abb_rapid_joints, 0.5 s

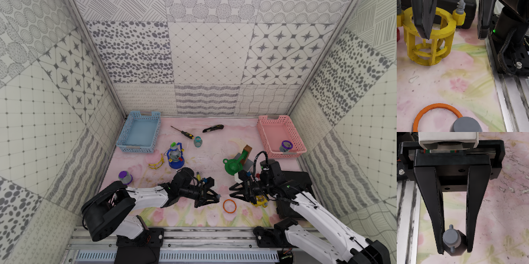R joints 24 53 33 -31 -55 -34, 145 -92 169, 0 90 -44, 98 -10 -19, 28. L joints -49 82 26 27 45 11, 134 -24 118, -13 -93 -33, -98 6 20, 23. Camera -112 59 886, 63 0 -77, 1 -100 1
T_ROB_R: MoveAbsJ [23.7,52.9,32.8,-31.2,-55.1,-34.2], vmax, fine, tool0;
T_ROB_R: g_MoveTo 28.5;
T_ROB_L: MoveAbsJ [-48.7,82.4,25.8,26.7,44.6,11.2], vmax, fine, tool0;
T_ROB_L: g_MoveTo 23.3;

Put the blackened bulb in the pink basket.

T_ROB_R: MoveAbsJ [24.4,52.4,31.7,-30.2,-56.5,-34.1], vmax, fine, tool0;
T_ROB_R: g_MoveTo 27.8;
T_ROB_L: MoveAbsJ [-48.7,82.4,25.8,26.7,44.5,11.2], vmax, fine, tool0;
T_ROB_L: g_MoveTo 18.4;
